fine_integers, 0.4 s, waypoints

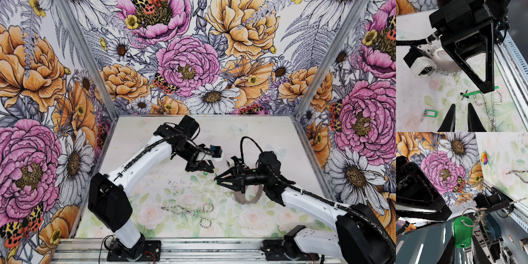R 191 -24 219, -6 99 -11, -30 -12 -94, 20. L 233 9 234, -18 -70 -69, -97 26 -2, 15. Camera -138 58 886, 65 0 -76, 0 -100 0
19147,-2394,21919,-16763,2187,2803,1964,23300,861,23373,14727,-19361,6507,1484

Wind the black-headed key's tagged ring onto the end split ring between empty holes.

19071,-2457,22527,-16679,1918,2598,1439,23104,1410,22698,15043,-19410,6044,1426
